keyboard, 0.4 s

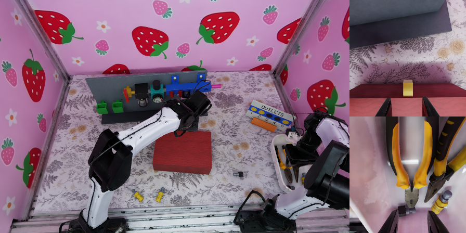R 471 801 303, 2 99 -17, 100 -2 0, 38. L 45 752 455, 3 90 44, 100 0 -8, 35. Camera 874, 1 84 55, 100 -1 0

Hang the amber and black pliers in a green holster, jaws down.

R> r1 w1 x1
